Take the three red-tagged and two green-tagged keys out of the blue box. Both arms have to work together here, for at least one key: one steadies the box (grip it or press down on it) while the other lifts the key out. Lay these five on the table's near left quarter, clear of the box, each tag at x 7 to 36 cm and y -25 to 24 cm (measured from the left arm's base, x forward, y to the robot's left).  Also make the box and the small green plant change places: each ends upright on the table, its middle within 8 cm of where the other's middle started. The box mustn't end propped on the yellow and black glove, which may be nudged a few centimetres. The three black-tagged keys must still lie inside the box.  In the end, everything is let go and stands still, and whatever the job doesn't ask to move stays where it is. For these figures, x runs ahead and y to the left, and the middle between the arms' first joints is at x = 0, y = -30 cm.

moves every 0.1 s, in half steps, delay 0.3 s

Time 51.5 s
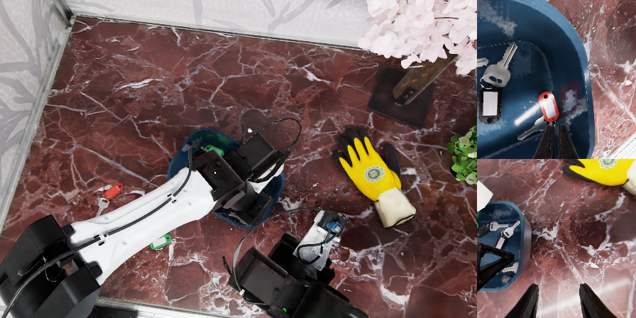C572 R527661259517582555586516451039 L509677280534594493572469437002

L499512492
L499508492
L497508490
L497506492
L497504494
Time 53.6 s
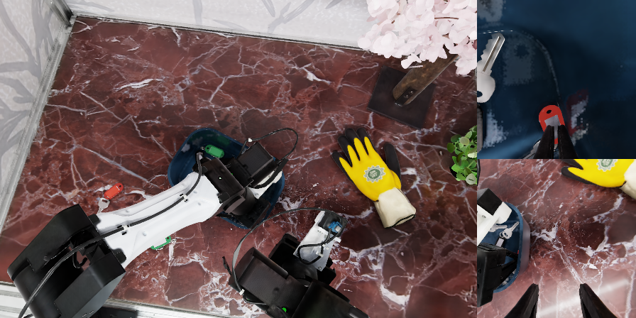C572 R527661259518581555586515450039 L509686279534594490571468438002

L498514500
L498514500
L496514501
L496514501
L496514501
L494512501
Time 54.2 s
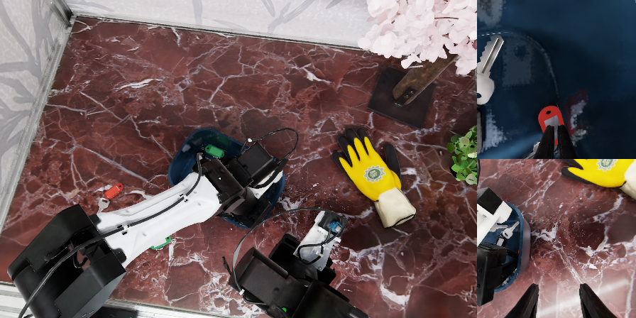C572 R527661259518581555586515450039 L510686279535593491571467437002

L494512501
L494512501
L494514501
L494512501
L493512505
L489510510
L486510514
L484510516
L483510519
L479510523
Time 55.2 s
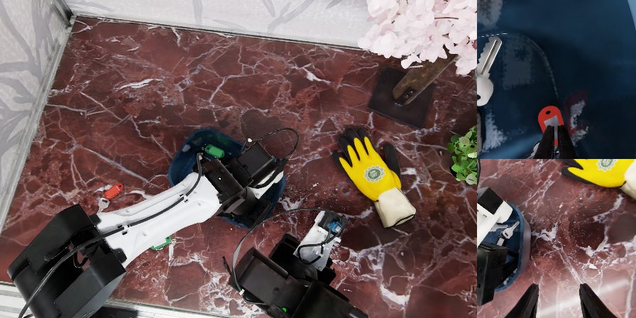C572 R527661259518581556586515450039 L510686279536593491570467436002

L476510528503498506500
L474510532503496508500
L471510537505496509500
L469510539506496511500
L465510539506494511500
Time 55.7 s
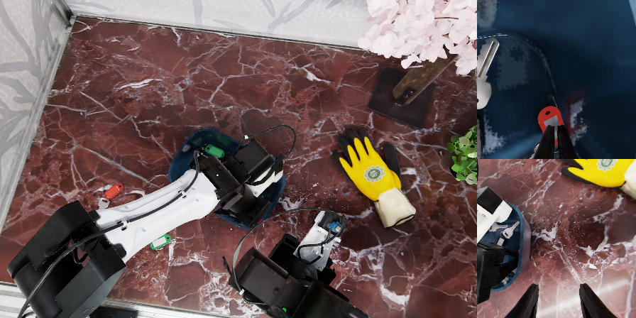C572 R527661259518581556586515450039 L510686279538592487567463436002

L463510538506494513500
L463510536504494514500
L463510534504496514500
L466510529504496514500
L467510523504494514500
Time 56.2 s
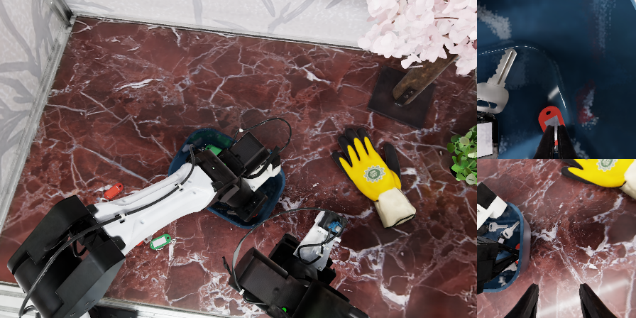C572 R527661259518581556586515450039 L509686282540591488567462436002

L475496510502494514500
L482484501502494514500
L482478501509492523533
L484474502517490532534
L479476511526486541519
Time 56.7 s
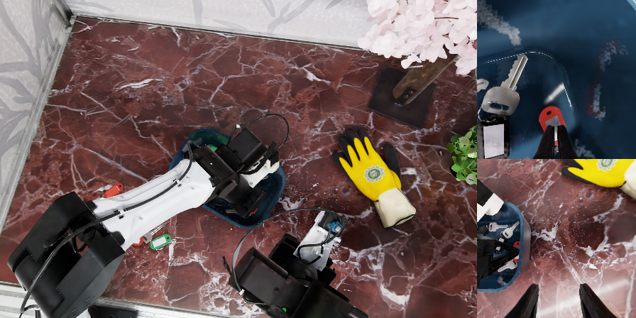C572 R527661259518581556586515450039 L508686284540591488566462435002

L471480520529482546500
L475476522528482540500
L483470523527482534500
L487468520522484525500
L489466520517486518500
